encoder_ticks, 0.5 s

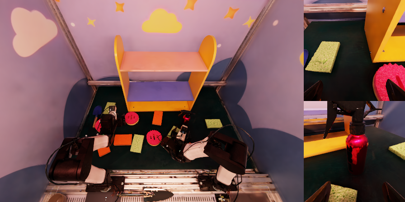R joints 59 107 34 17 77 55, 290 -152 59, 89 -42 -19, -43 -90 1, 81. L joints -1 89 25 39 -1 1, 394 301 84, 90 0 -43, -1 -100 -2, 98. Camera -54 62 799, 63 -1 -78, -1 -100 1
2716,3262,2432,2238,2920,2674,81,2040,3057,2333,2487,2035,2058,98

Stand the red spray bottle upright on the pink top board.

2693,3299,2432,2387,2947,2570,80,2040,3057,2333,2487,2035,2058,98
